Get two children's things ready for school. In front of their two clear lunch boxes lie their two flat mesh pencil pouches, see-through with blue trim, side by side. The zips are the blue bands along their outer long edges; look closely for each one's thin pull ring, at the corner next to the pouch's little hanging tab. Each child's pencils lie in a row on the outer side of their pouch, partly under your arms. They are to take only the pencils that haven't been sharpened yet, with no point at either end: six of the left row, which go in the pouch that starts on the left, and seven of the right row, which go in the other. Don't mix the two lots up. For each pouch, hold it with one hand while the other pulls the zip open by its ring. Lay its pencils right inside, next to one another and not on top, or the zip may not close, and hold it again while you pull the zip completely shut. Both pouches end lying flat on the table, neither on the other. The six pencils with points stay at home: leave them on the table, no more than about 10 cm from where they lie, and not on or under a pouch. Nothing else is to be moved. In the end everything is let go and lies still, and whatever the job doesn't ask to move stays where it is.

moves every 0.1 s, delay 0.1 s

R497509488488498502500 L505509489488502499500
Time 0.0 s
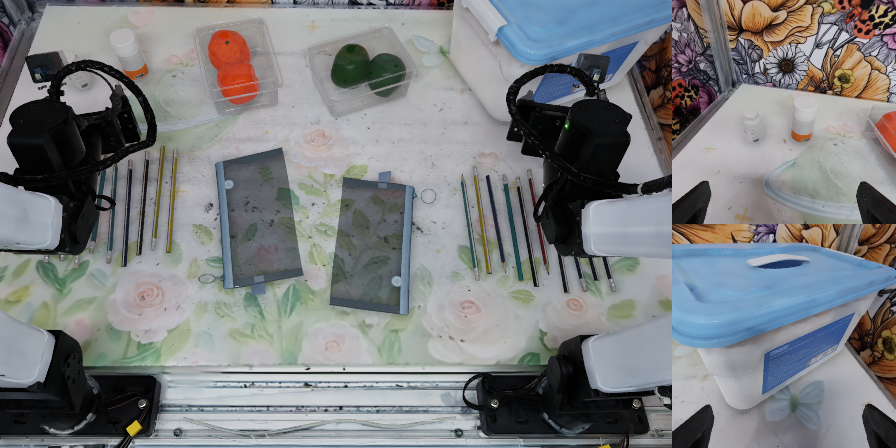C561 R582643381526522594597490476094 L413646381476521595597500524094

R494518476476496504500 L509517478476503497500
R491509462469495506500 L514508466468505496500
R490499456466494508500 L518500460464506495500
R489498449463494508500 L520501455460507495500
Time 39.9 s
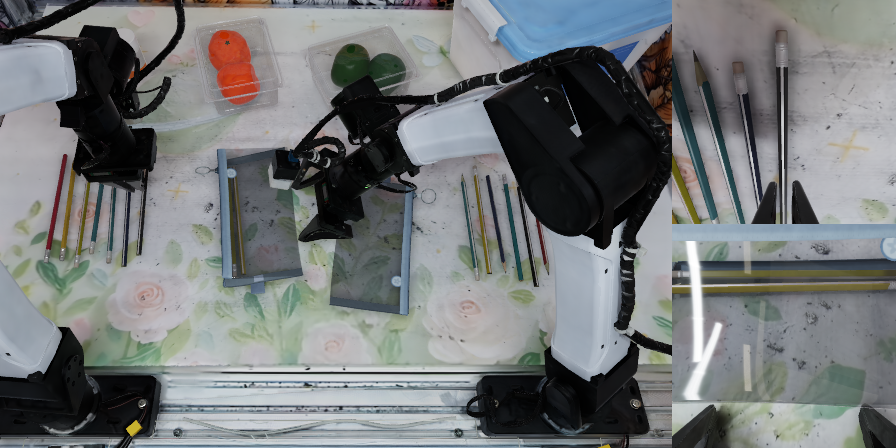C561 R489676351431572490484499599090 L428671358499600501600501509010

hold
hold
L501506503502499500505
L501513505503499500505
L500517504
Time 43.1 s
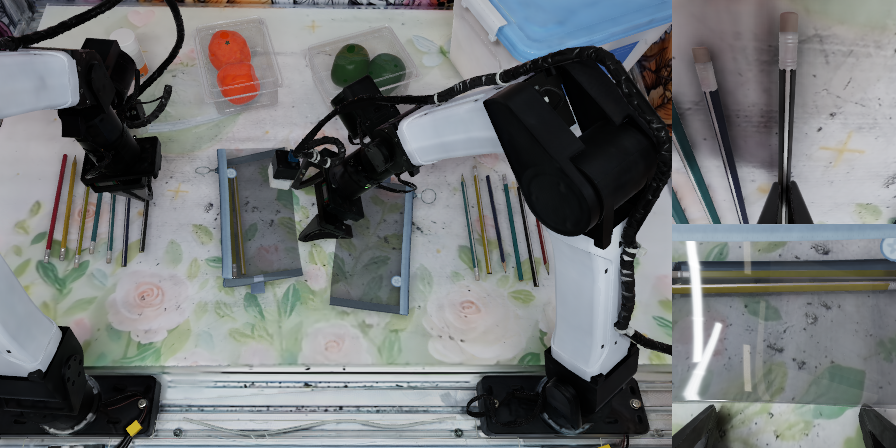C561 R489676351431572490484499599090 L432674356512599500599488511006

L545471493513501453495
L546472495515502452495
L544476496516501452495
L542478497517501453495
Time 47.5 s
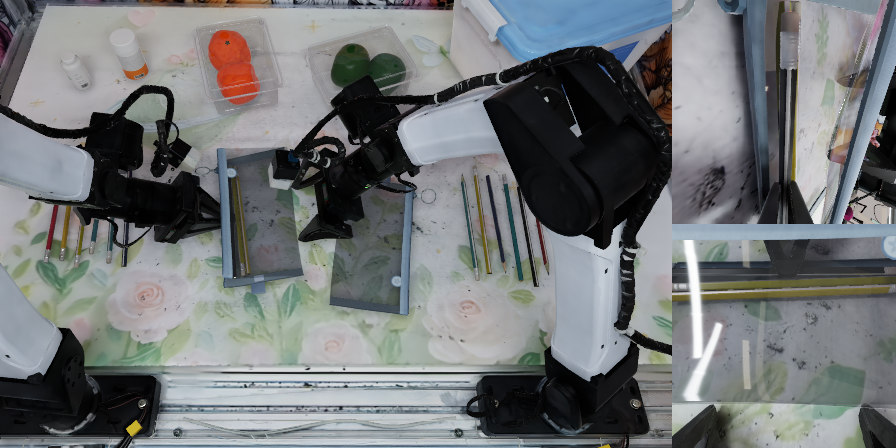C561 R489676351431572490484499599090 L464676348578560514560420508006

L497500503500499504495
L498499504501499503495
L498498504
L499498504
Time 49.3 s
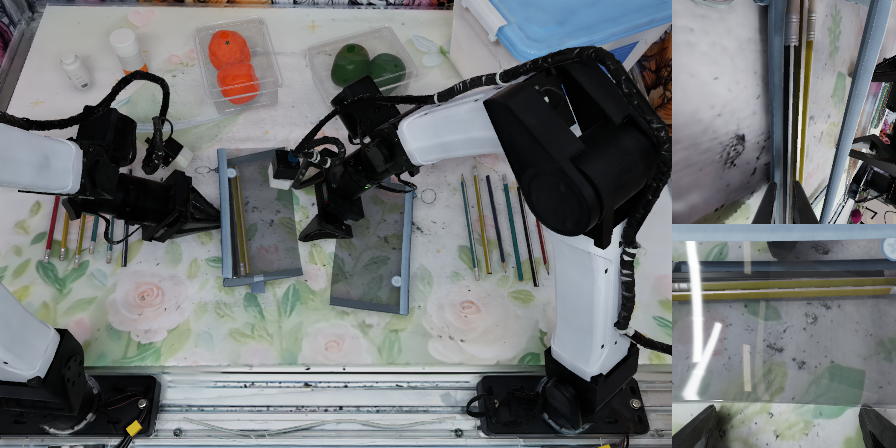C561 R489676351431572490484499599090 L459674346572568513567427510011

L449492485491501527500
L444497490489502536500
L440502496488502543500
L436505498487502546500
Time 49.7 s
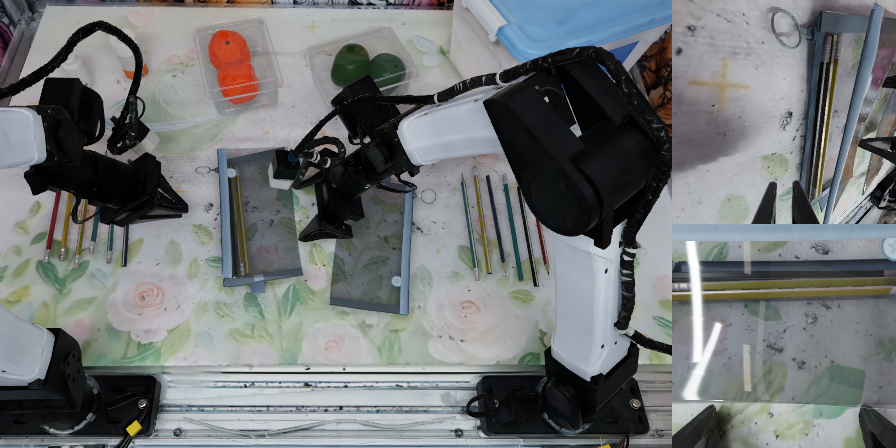C561 R489676351431572490484499599090 L446669348553584513583445512011

L435508499487501546500
L436513499487500545500
L452516498488501535500
L467516497489502525500
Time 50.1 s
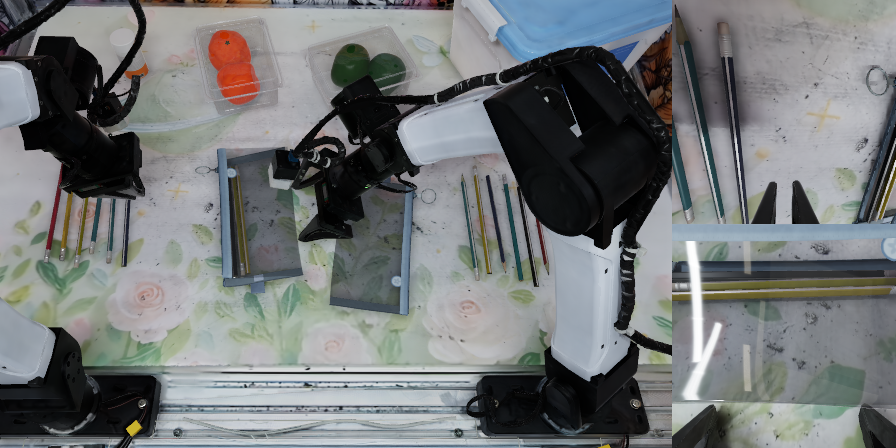C561 R489676351431572490484499599090 L429668353515598509598484515011

L480512496492502515500
L487509494493501509500
L491507493494501506500
L494506493495501504500
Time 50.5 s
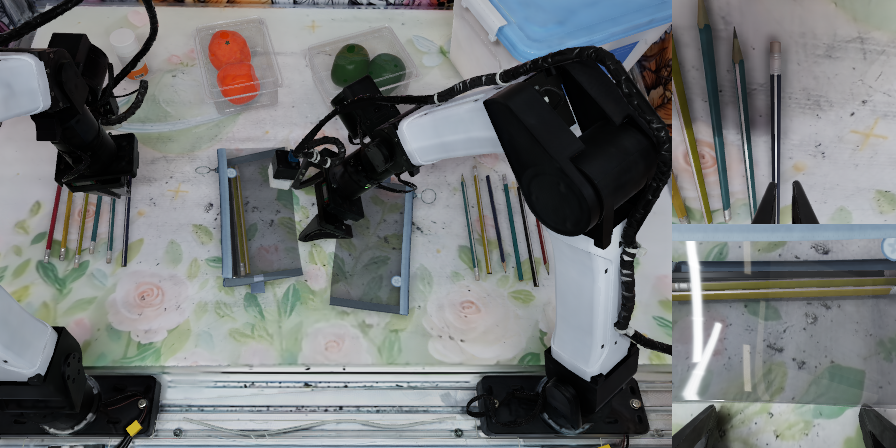C561 R489676351431572490484499599090 L424670354502600506599498515011

L495506493495501503500
L496506493495501503500
L497506493495501502500
L498504495497500501500
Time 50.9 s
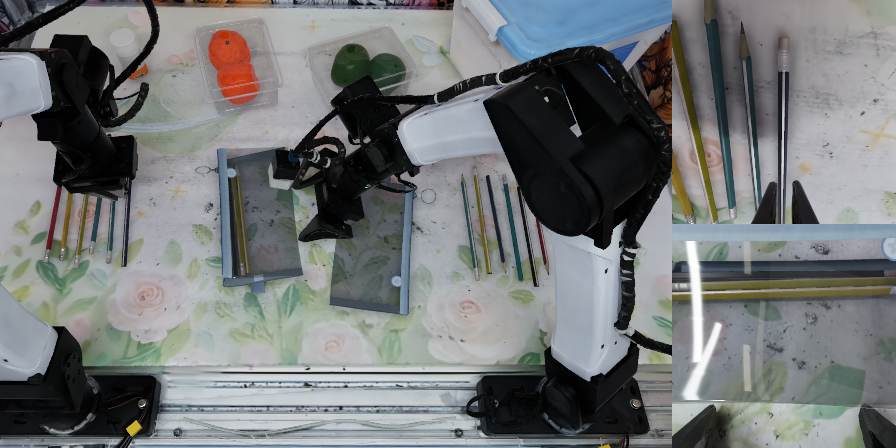C561 R489676351431572490484499599090 L423671354499600503599500514011

L499501498
hold
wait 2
L501506503502500500505
L502513506503501500505
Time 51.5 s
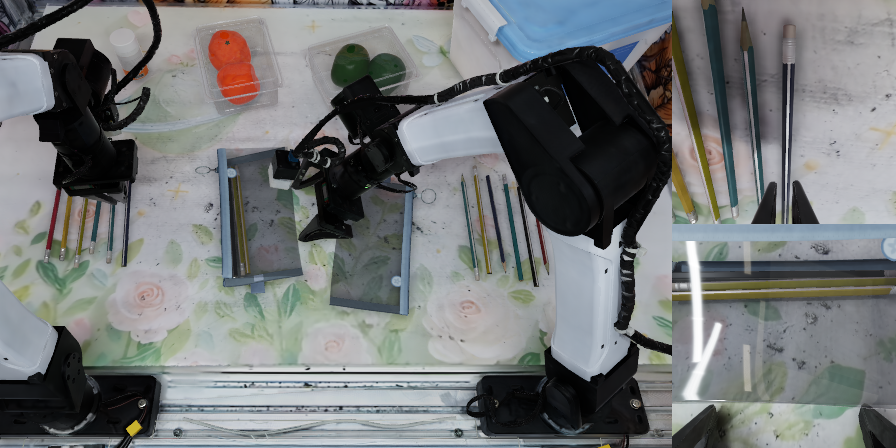C561 R489676351431572490484499599090 L423671353498600501599501514011

L502517504
L502522500
L501519495498500500500
L501516494
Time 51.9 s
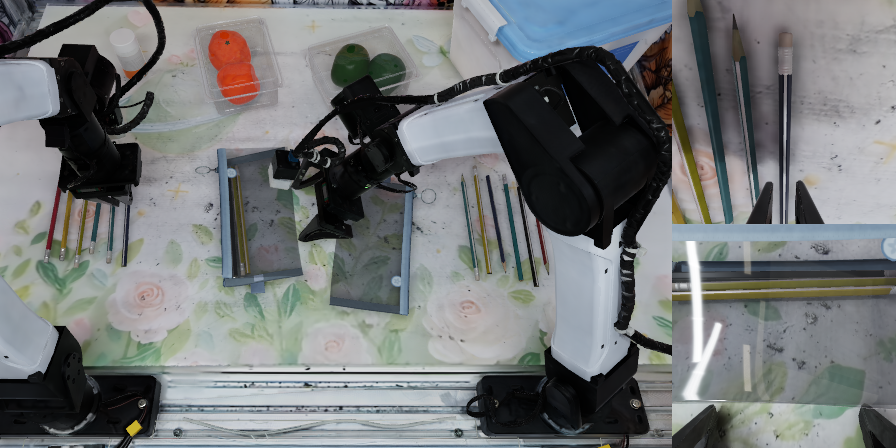C561 R489676351431572490484499599090 L423675353498600502599501513015

L501511495
L501508495
L501506496
L500506496
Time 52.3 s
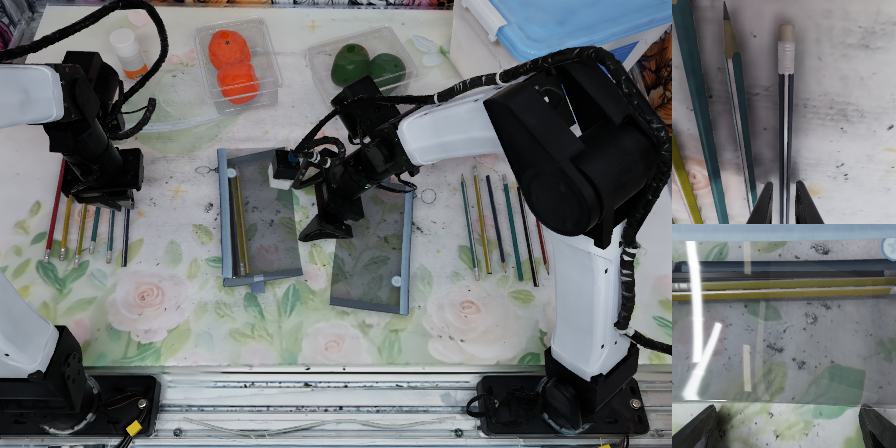C561 R489676351431572490484499599090 L423677353498600501599501513015

L500506496
L500505496
L500503498
hold
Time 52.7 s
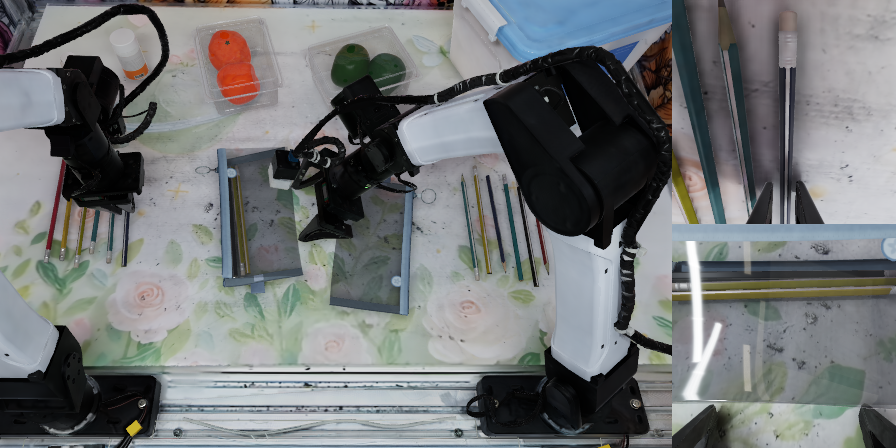C561 R489676351431572490484499599090 L423678352498600501599501513015

hold
hold
hold
hold
L500500499499500500485
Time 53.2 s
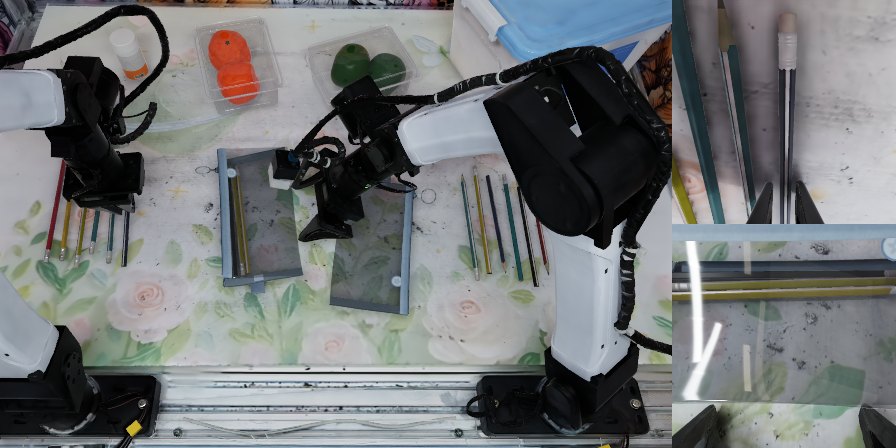C561 R489676351431572490484499599090 L423678352498600501599501513015

L500500499499500500485
L500500499499500500495
L501500500499500500495
L500500500500500500495
L504489498499501498495
L507478494497501495495
L520473498501501484495
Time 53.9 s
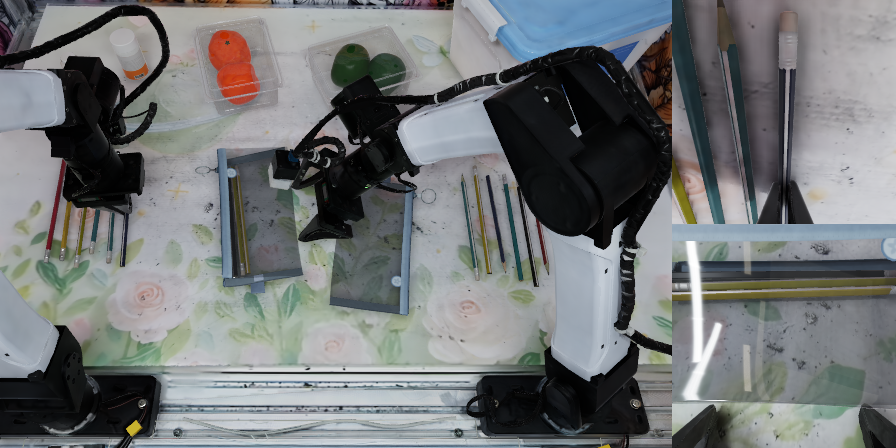C561 R489676351431572490484499599090 L423678352498600500599502513006

L532469504507501473495
L544467506512501462495
L549466506514501456495
L551470503514501453495
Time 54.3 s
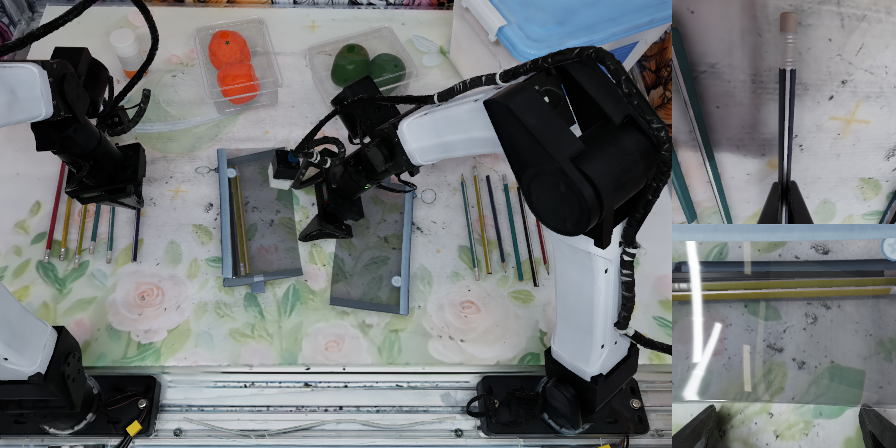C561 R489676351431572490484499599090 L431672351520598503597480513006

L552473504515501452495
L549476505516501452495
L547478505517500453495
L538483507515499460495
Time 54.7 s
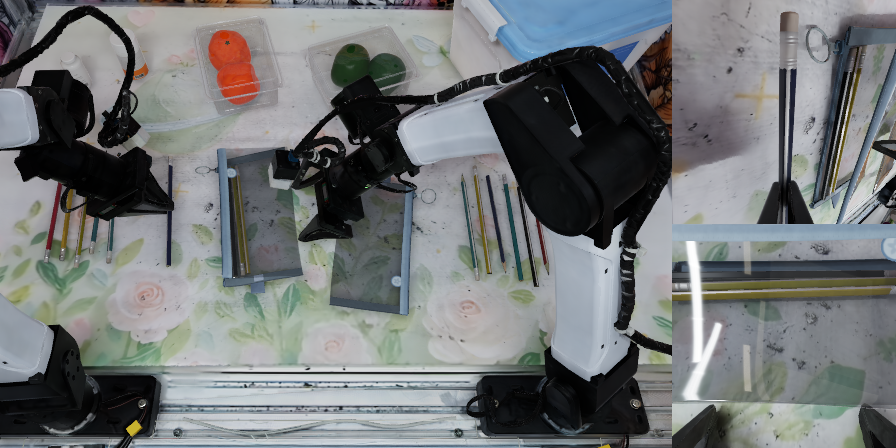C561 R489676351431572490484499599090 L444670349558581510580441513006

L531488508513498467495
L529496513509497479495
L530503514507497489495
L531504513506499493495
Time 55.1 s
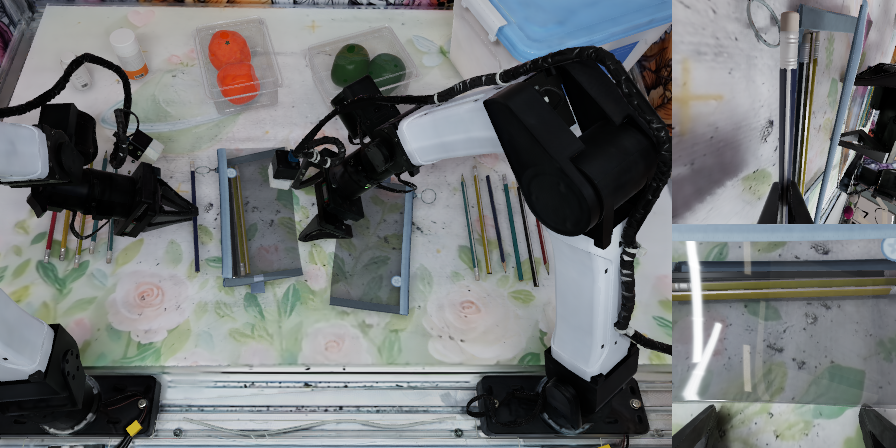C561 R489676351431572490484499599090 L453672348576563516562423511006

L530503510505500494495
L519503508503500495495
L513502506503500495495
L507500503502500496495
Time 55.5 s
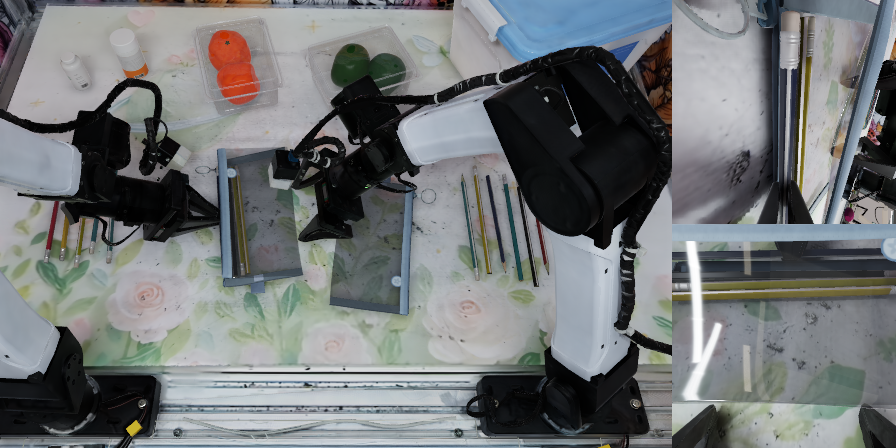C561 R489676351431572490484499599090 L461676348578561515561421509006

L504500499501500496495
L503497499501500497495
L503497499501501497495
L502497499501501497495
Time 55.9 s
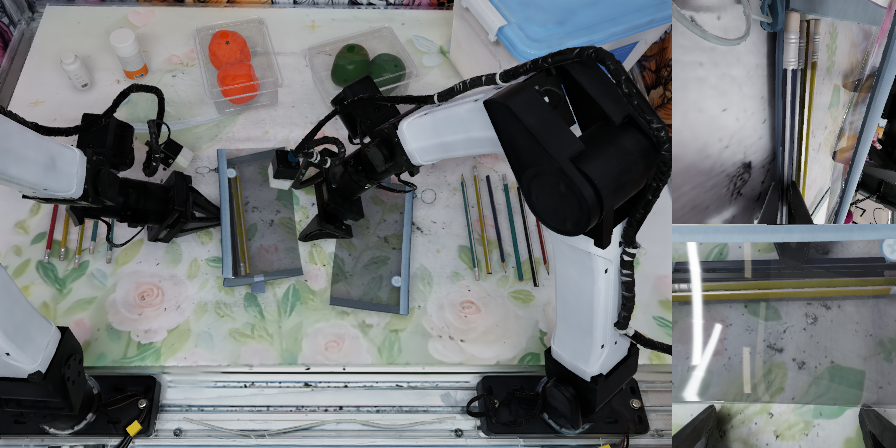C561 R489676351431572490484499599090 L461677349578561516560420509006

L502497499501501497495
L502497499501501497495
L502497499501501497495
L502497499
L502497499
L502497499
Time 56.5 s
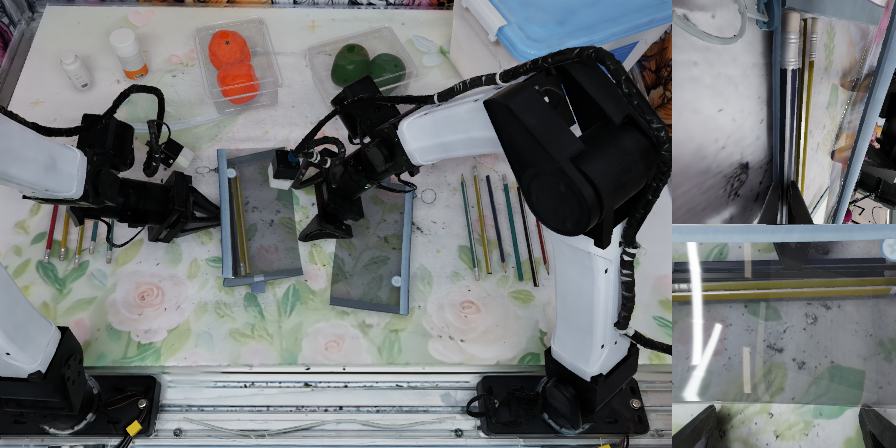C561 R489676351431572490484499599090 L462677349579560516559420509006

L501498500
L500498501
L500498502
L501498502
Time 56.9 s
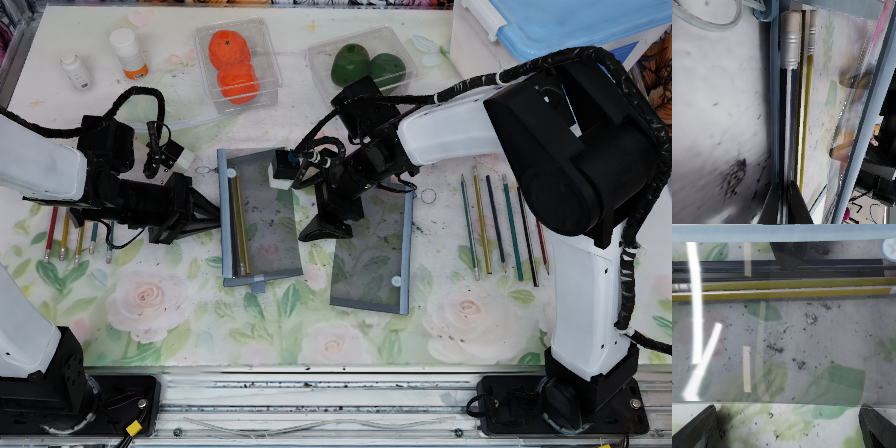C561 R489676351431572490484499599090 L462676348579559515558419509006

L501498502
L500499502
L499499502
L500499502
hold
L503500505501499500495
L505501509502498500495
L508501508
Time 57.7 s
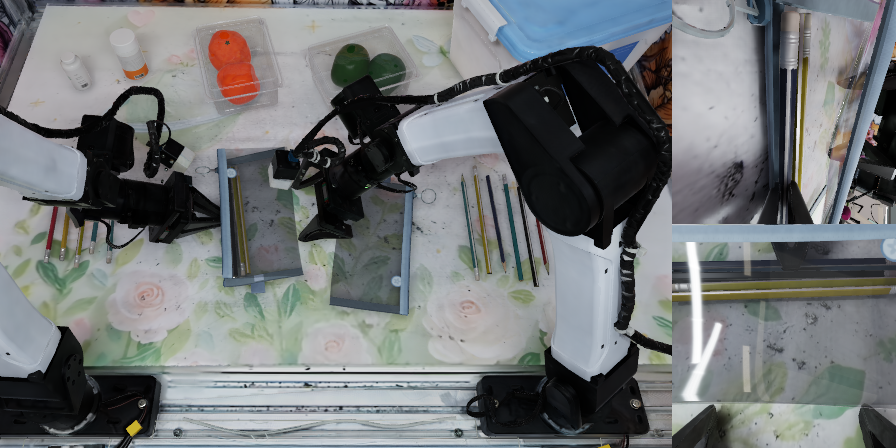C561 R489676351431572490484499599090 L462676349580558516558419508006

L509502504
L506503499497499502495
L502506495496499503495
L496506494495499505495
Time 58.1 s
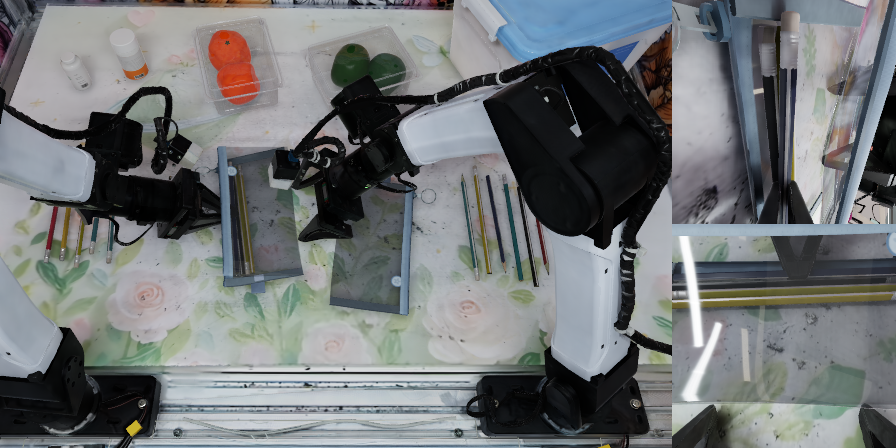C561 R489676351431572490484499599090 L465676350581557517557418506006

L491504495495498508495
L493502497496498508495
L495500500498498507495
L497499502499499506495
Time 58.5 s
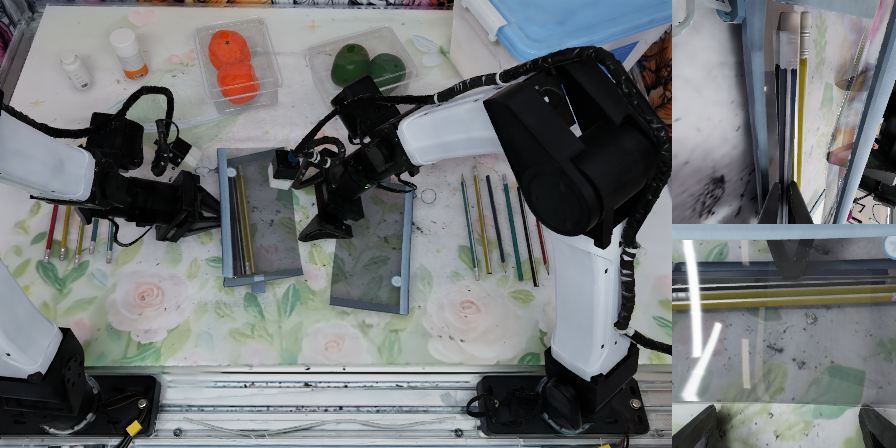C561 R489676351431572490484499599090 L464676348579560515559420508006

L497498504500499505495
L497498504501499504495
L497498503501499504495
L497498503501499504495
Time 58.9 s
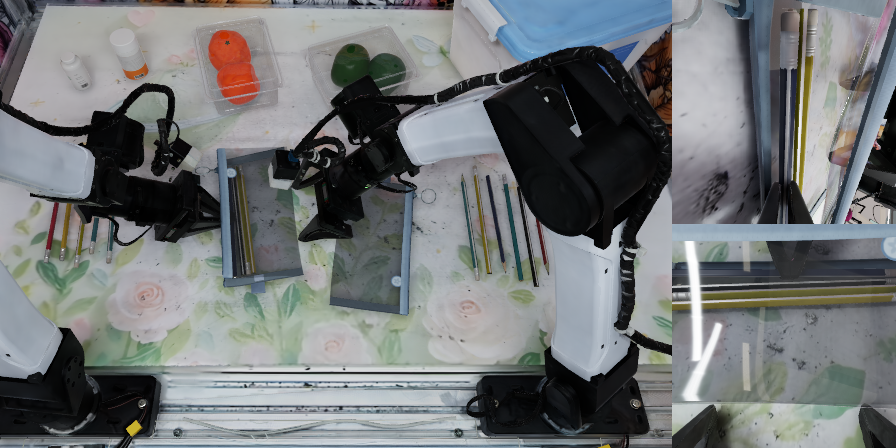C561 R489676351431572490484499599090 L464676348578561514560421509006

L497498503501499504495
L498498503501499503495
L499499503
L500499502
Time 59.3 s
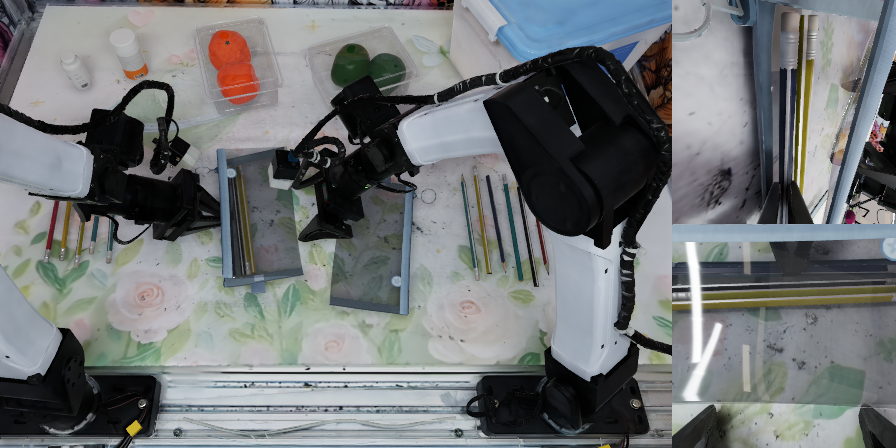C561 R489676351431572490484499599090 L463676349576563515562422509006

hold
hold
hold
L499500499500499501514
L498502498499499502505
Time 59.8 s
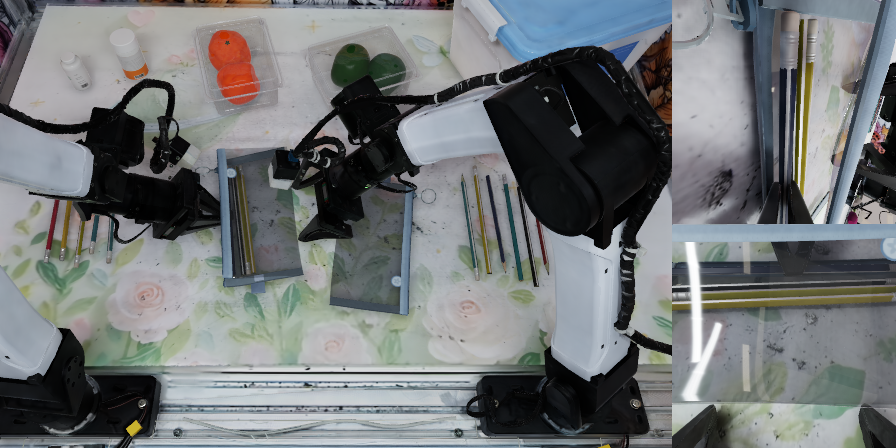C561 R489676351431572490484499599090 L463676349576564515563423509007

L495502494498499504500
L492506490496500506500
L484500484494501506500
L477496480494502507500
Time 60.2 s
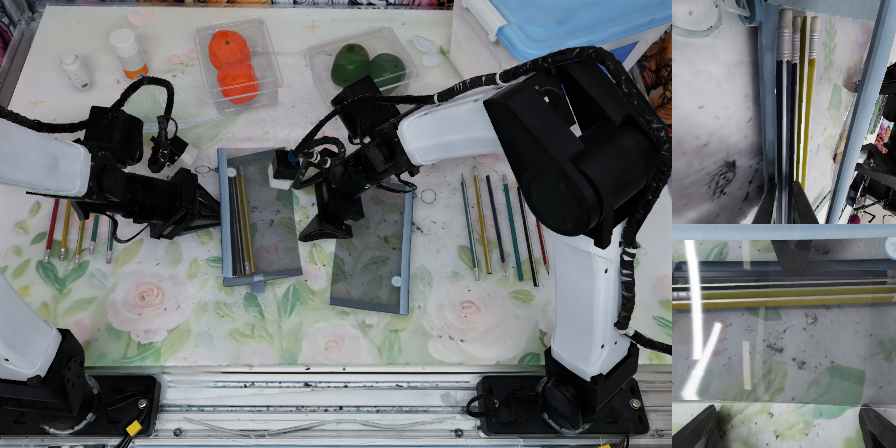C561 R489676351431572490484499599090 L462676348574566515565425510011

L466490480494502511500
L459486481494502514500
L450490486493503522500
L442496489491504528500
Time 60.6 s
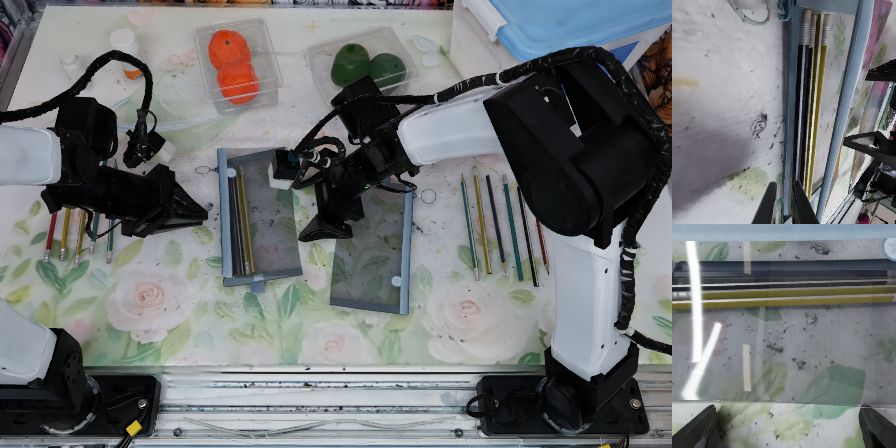C561 R489676351431572490484499599090 L453671346566574514573432511010

L436502492490505532500
L431504493489505534500
L429508494489504535500
L427511496488503536500
